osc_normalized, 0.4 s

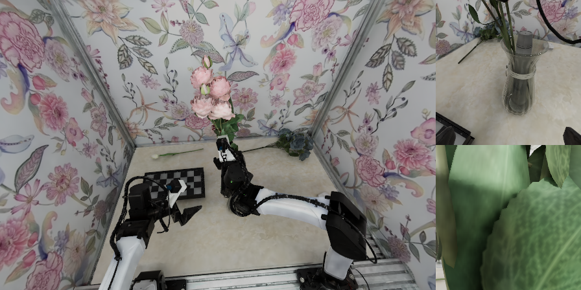R 388 9 349, 99 -12 12, -15 -96 25, 3. L 250 161 221, 44 -86 -27, -89 -46 1, 95. Camera -78 71 832, 69 -2 -72, -7 -100 -3

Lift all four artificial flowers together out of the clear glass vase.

[-0.024, -0.034, -0.158, 0.000, 0.000, 0.000, 1.00, 0.000, 0.000, 0.000, 0.000, 0.000, 0.000, -1.00]
